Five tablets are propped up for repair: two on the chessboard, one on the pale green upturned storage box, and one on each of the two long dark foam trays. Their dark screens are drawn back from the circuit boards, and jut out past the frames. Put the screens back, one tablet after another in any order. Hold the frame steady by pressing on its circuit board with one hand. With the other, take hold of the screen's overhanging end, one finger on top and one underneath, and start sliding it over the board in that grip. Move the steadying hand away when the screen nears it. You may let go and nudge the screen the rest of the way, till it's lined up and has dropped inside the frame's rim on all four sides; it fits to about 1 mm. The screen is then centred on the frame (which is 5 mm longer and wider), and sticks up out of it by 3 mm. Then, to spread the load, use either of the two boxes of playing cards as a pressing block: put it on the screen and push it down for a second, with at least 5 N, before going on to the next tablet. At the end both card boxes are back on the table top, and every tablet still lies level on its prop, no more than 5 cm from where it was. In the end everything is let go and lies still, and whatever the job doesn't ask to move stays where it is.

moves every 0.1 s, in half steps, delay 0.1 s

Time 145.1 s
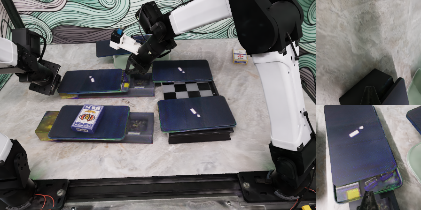C544 R472608399434574514524503597000 L410618397497577564531440574000

L497486507506500501500
L497486507
L497486505
L497486507
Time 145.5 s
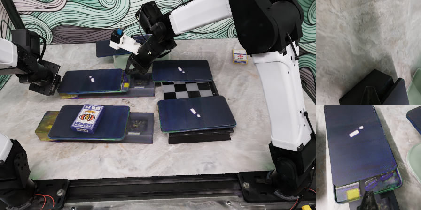C544 R472608399434574514524503597000 L410618397497576565531439573000

L497488505
L499488504
L499488504
L499492504
L499496504
hold
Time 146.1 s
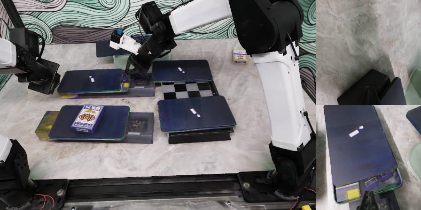C544 R472608399434574514524503597000 L410617398497575566531438572000

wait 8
L505498503
L509498504
L513498503
L515498503
L518498506
L518498508
L518498508
L520500508
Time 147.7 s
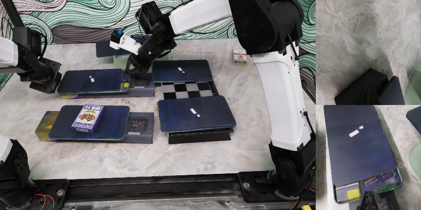C544 R472608399434574514524503597000 L412616399496575566531438572000

L517506504
L517508502
L517510502
L513510501
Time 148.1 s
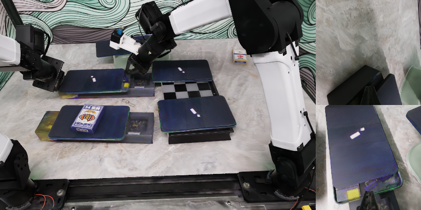C544 R472608399434574514524503597000 L414615400497574567531437571000

L510510500
L508512498
L506512499
L506512499
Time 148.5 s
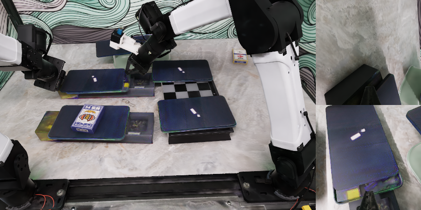C544 R472608399434574514524503597000 L414615400497574567531437571000

L506512499
L506510499
L505508497
L505506497
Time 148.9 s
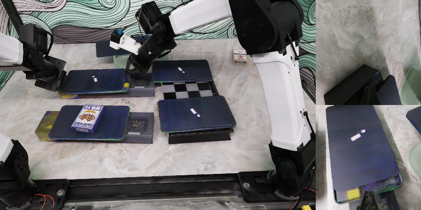C544 R472608399434574514524503597000 L415616400496574567531437572000

L503506495
L503506495
L501504496
L501504496
L501504496
L501504496
L501504496
L501504496
L501504496
L501504496
L505506497
L512506497
L518506498
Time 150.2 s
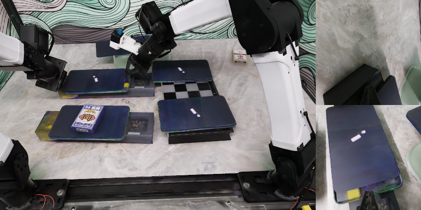C544 R472608399434574514524503597000 L415616400496574567531438572000

L522506497
L520504498
L514504499
L514502499
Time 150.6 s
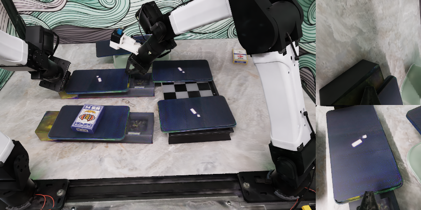C544 R472608399434574514524503597000 L418616400496575566532438572000

L510502500
L510500500
L515500501
L515500501
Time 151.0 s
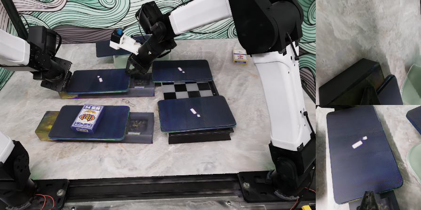C544 R472608399434574514524503597000 L419617400494575566531438572000

L515500501
L515500501
L515500501499504496500
L515500501499504496500
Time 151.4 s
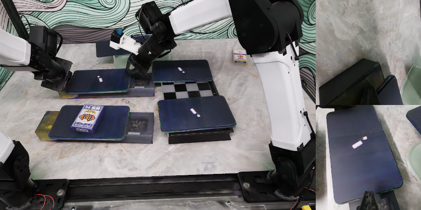C544 R472608399434574514524503597000 L419617400493575566531439573000

L513500501
L512500499
L508500500
L508500500
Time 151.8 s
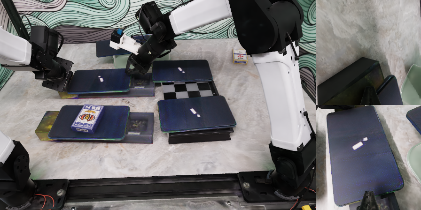C544 R472608399434574514524503597000 L419617400494575566531439573000

L506500501
L504500499
hold
hold
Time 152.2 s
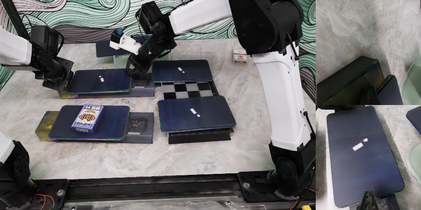C544 R472608399434574514524503597000 L420617400495575566531439573000

hold
hold
hold
hold
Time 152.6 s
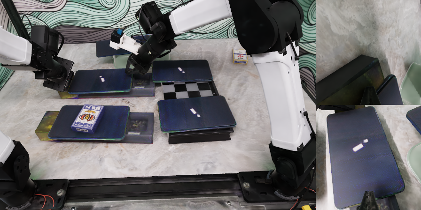C544 R472608399434574514524503597000 L420617400496575566531438572000

hold
L484468499
L469438499
L469418499498514509500
L468404503498526519500
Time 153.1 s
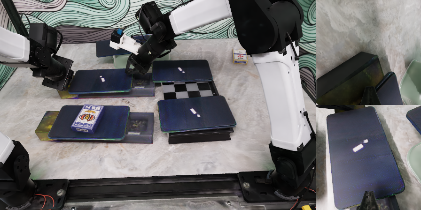C544 R472608399434574514524503597000 L422614399500577564531439573000

L474422491498534527500
L482446475493538532500
L495466450491538535500
L504468442492538537500
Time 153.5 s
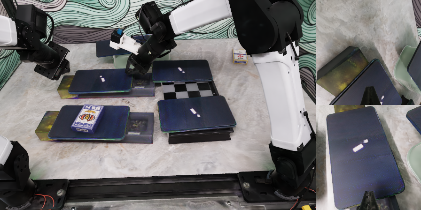C544 R472608399434574514524503597000 L423605398509580560548444567000

L508464441495538536540
L511468438495540536540
L509476437495538536540
L508482435494538536540
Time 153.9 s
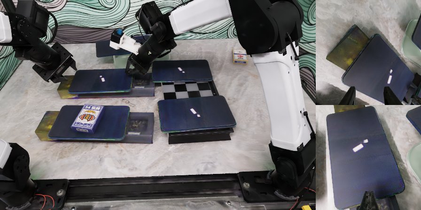C544 R472608399434574514524503597000 L430602388514584553569453556043

L508486435494538536540
L506490433494538538525
L504492434496538538509
L502494436496536538500
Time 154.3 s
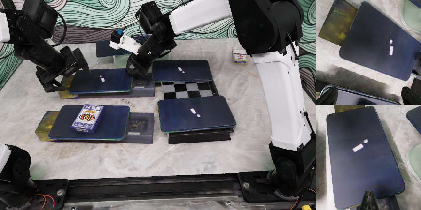C544 R472608399434574514524503597000 L438600377519588544585463538089

L501498436496536538500
L499504437496534540500
L497506439496534540500
L497506441498534539500
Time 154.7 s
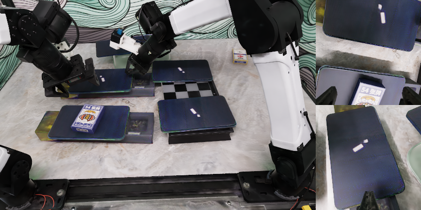C544 R472608399434574514524503597000 L446600365520592534595473517091

L496512446498534539500
L495514448500534539500
L489520459502534536500
L483524471502534536500
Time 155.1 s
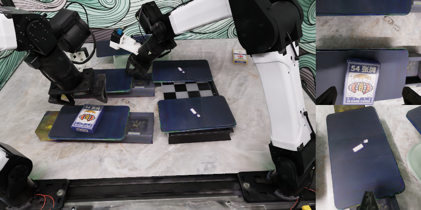C544 R472608399434574514524503597000 L453602354517596523599484494091

L474530493506520529500
L469534509509508525500
L465534520512500520500
L471526529516496515500
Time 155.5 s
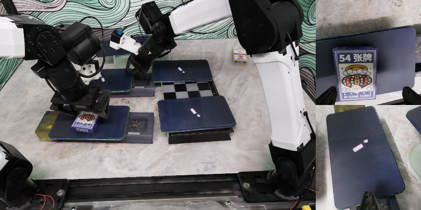C544 R472608399434574514524503597000 L453607348511598516598492481091

L477514534519496512500
L477512534519496510500
L477514534519496510500
L477520534519496510500
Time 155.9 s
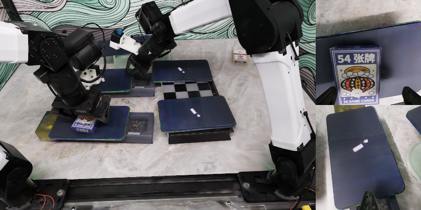C544 R472608399434574514524503597000 L453610347510598515598493480091

L479524533519496510500
L479528533517496511500
L479526533517496513500
L478526531515496511500
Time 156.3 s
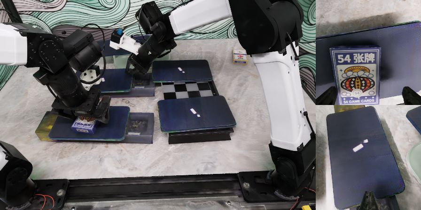C544 R472608399434574514524503597000 L453610347511598517598493480091

L478526531515494511500
L479526533515494511500
L479526533515494511500
L478524531515494511500
L479524533514494509500
L479524533514494509500
L479524533514494509500
L478526531515494511500
L478526531515494511500
L478524531514494509500
L478524531514494509500
L500500500500500500500
hold
L497502503
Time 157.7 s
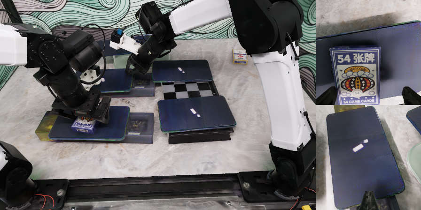C544 R472608399434574514524503597000 L453610347510598517598493479091

L495502505
L495502505
L492494510510494506500
L487486515517490513500
L484486520517490513500
L478486529514488509500
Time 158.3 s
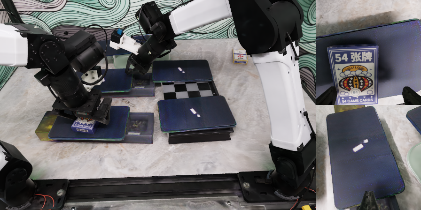C544 R472608399434574514524503597000 L453610347509598518597495478091

L469486537514488507500
L470486539514490507500
L468488542514492509500
L473488537514494509500
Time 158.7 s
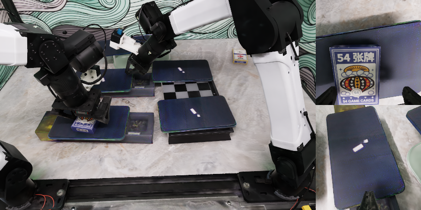C544 R472608399434574514524503597000 L453610347509598518598495480091

L479488533514496509500
L482486532516496507500
L482484531516496507500
L482484532516494507500
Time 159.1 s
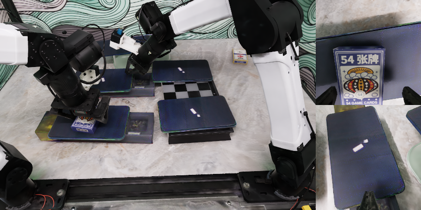C544 R472608399434574514524503597000 L452610348508598517598495480091

L482484531516494507500
L484486530516494507500
L489486525513496505500
L492488518511498504500
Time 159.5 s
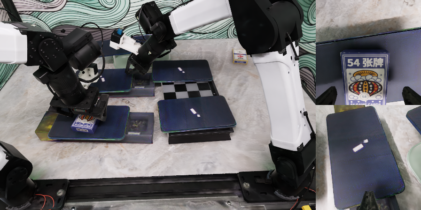C544 R472608399434574514524503597000 L450609350506598520598497481091

L494492511507498503500
L497496505
hold
hold
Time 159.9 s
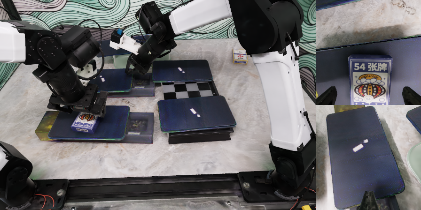C544 R472608399434574514524503597000 L449608352505597524598500482091

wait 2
L502508498
L502514498
L502520498
L499526494496500499500
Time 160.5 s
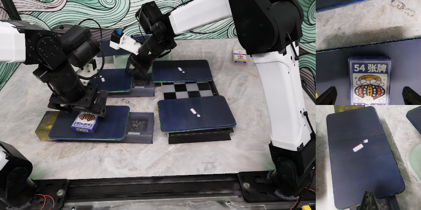C544 R472608399434574514524503597000 L450608353505597525598499482091

L496532491494500499500
L495538487492500502500
L497534486492502502500
L497528486492502502500
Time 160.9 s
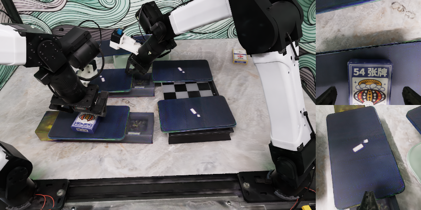C544 R472608399434574514524503597000 L450609353506596526599499483091

L497524486492502502500
L497522486492502502500
L497524484492502502500
L497524484492502502500
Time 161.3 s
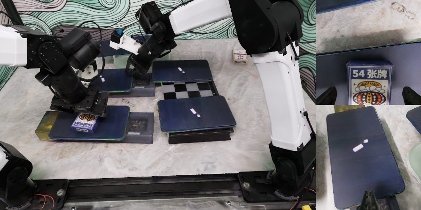C544 R472608399434574514524503597000 L450610353506596527599499483091

L497520486492502502500
L500510492494502501500
L502504498
hold
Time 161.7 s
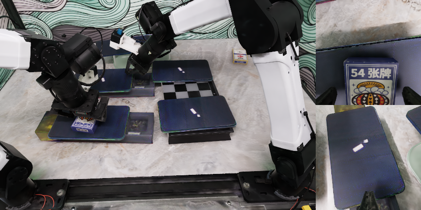C544 R472608399434574514524503597000 L449613352505597523598499482091

hold
hold
R514492526501508504500 L500500500500500500460
R525484550504514507500 L500500500500500500460
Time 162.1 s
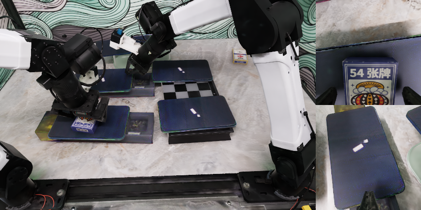C544 R472608399434574514524503597000 L449613352505597523598499482082

R534474572504518509500 L500500500500500500477
R538466590506522511500 L500500500500500500490
R532460591506520511500 L500500500500500500490
R529462586506518511500 L500500500500500500490
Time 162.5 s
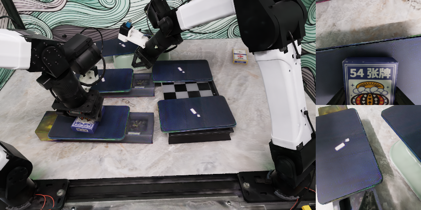C544 R478605409434572521533502594000 L449613352505597523598499482061

R528468582504516509500
R532472579502516508500
R534474581500516508500 L500484500
R535476578500516508500 L500470500
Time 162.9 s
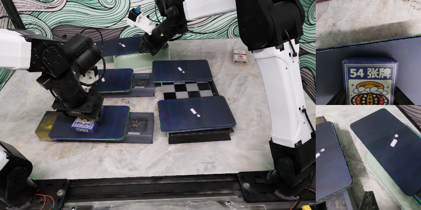C544 R483600423433567531541499591000 L449613352505597523598499482061

R537480574498514509500 L500458500
R537482574498514509500 L503452522
R537484576498514509500 L504452546
R535486574498514509500 L508454566509500496490
